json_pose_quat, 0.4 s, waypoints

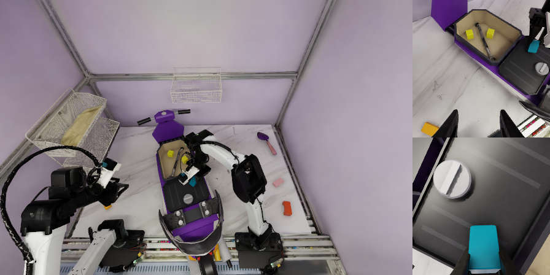R 234 -21 129, -29 22 -93, 65 76 -2, 30. L 136 246 274, 64 -35 -68, -48 -88 0, 41. Camera -142 -89 869, 65 2 -76, 2 -100 -1
{"right": {"position": [0.234, -0.021, 0.129], "rotation": [0.178, -0.342, -0.921, -0.054], "gripper": 0.030}, "left": {"position": [0.136, 0.246, 0.274], "rotation": [0.097, 0.888, -0.230, 0.385], "gripper": 0.041}}

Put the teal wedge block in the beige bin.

{"right": {"position": [0.267, 0.000, 0.182], "rotation": [0.153, -0.563, -0.805, -0.107], "gripper": 0.015}, "left": {"rotation": [0.097, 0.889, -0.230, 0.385]}}
